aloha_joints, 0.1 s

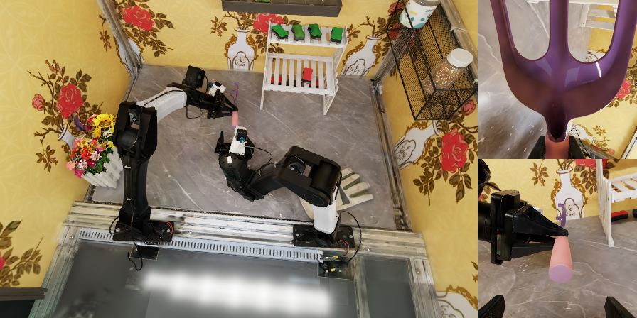R joints 63 110 43 55 59 24, 317 6 137, 99 8 -10, 5 -97 -24, 79. L joints -19 126 96 -26 58 -44, 436 12 128, 1 -89 -45, 12 -45 89, 18. Camera -171 -36 897, 46 2 -89, 3 -100 -1
[-0.334, 2.200, 1.677, -0.462, 1.004, -0.771, 0.20, 1.106, 1.917, 0.755, 0.960, 1.026, 0.426, 0.85]

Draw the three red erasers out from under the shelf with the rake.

[-0.333, 2.206, 1.681, -0.468, 0.997, -0.770, 0.04, 1.027, 1.969, 0.854, 0.899, 0.962, 0.451, 0.72]
